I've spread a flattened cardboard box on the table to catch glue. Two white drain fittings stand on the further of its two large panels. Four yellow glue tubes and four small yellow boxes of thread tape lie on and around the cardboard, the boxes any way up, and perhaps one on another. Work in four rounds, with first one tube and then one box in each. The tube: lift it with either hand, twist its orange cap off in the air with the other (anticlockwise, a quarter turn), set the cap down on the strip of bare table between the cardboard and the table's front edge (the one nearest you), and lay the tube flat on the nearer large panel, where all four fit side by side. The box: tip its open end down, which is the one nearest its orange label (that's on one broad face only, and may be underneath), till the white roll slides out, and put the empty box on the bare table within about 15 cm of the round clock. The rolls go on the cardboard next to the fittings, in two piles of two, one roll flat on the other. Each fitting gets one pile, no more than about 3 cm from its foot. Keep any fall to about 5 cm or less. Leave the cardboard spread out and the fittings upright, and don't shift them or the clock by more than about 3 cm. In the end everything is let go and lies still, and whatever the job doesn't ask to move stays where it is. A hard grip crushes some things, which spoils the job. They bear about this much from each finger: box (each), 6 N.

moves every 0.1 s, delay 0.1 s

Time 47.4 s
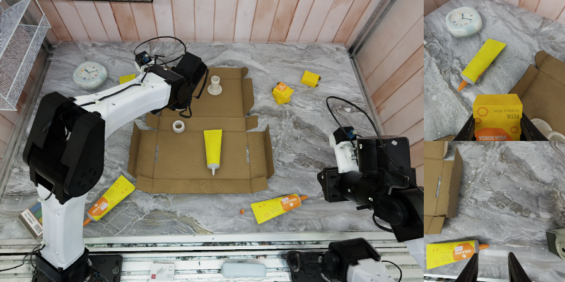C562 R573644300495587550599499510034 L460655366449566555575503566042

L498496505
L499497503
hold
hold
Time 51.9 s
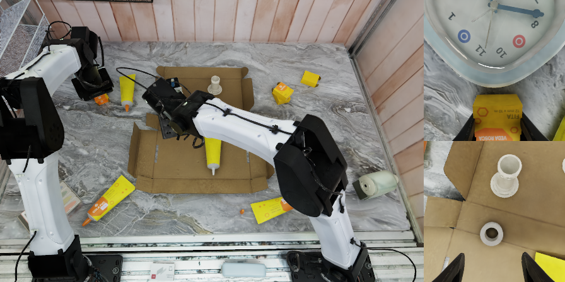C562 R482662345486587547596501526064 L414675376486597521586501550042

R496506508
R496506508
R496507508
R497507508502502499500
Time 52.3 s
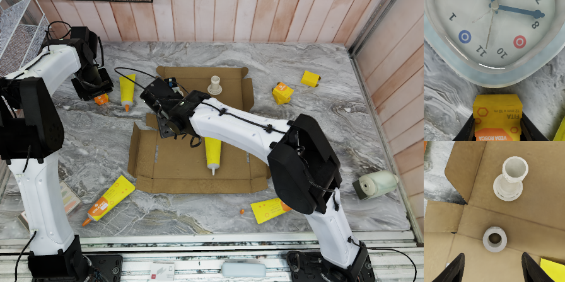C562 R480664347486587548596501526064 L414675376486597521586501550042

R501508506
R504507504501502498500
R505508502501502498500
R506508502500502497500
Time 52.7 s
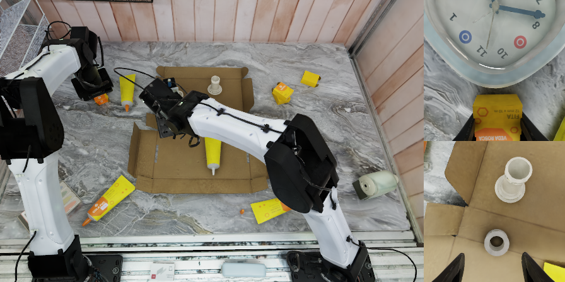C562 R479665347486587548596502526064 L414675376486597521586501550042

R506508502501502497500
R505506503501502497500
R505506503501502497500
R505506503501502498500
R505506503501502498500
R505506502
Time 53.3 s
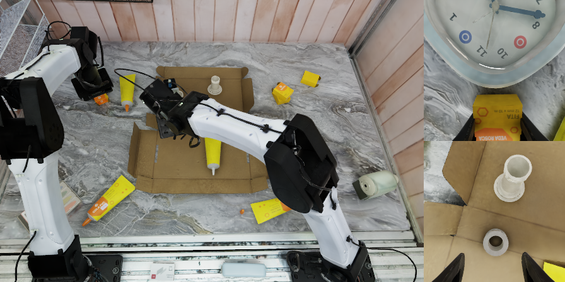C562 R480665347486587548597501526064 L414675376486597521586501550042

R504506502
R502505502
R501504501
R501502501
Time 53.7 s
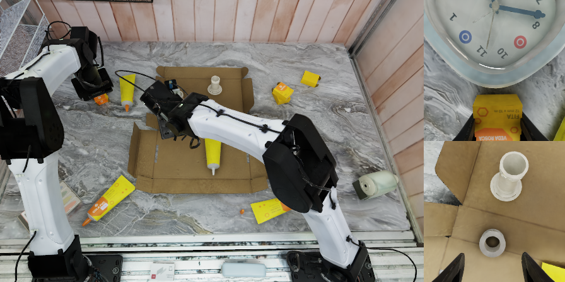C562 R481666347488587548597499525064 L414675376486597521586501550042

hold
hold
hold
hold
R499502501 L500500500500500500524
